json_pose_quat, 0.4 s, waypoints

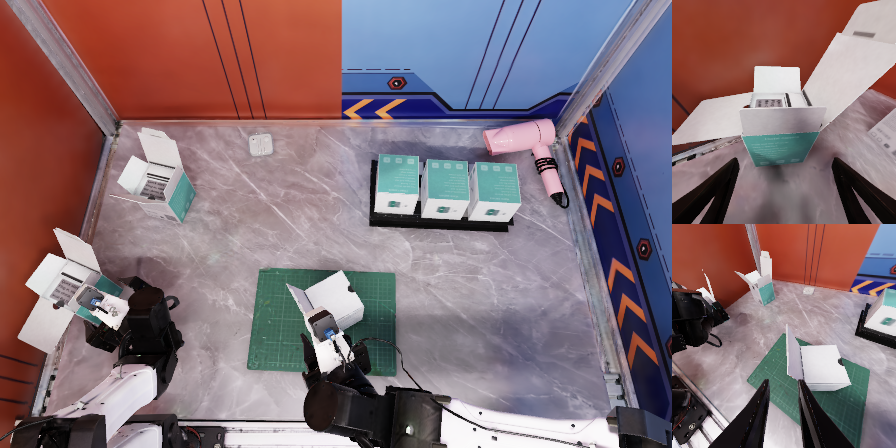R 164 29 209, 74 47 -48, 49 -87 -9, 29. L 253 446 90, 48 82 -31, 87 -49 6, 93. Camera 6 -14 950, 44 1 -90, 1 -100 -1
{"right": {"position": [0.164, 0.029, 0.209], "rotation": [0.167, -0.836, -0.197, -0.483], "gripper": 0.029}, "left": {"position": [0.253, 0.446, 0.090], "rotation": [0.278, -0.688, -0.423, -0.520], "gripper": 0.093}}

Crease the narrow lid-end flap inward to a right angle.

{"right": {"position": [0.198, 0.054, 0.204], "rotation": [0.179, -0.831, -0.206, -0.485], "gripper": 0.024}, "left": {"position": [0.253, 0.446, 0.091], "rotation": [0.277, -0.688, -0.423, -0.520], "gripper": 0.094}}
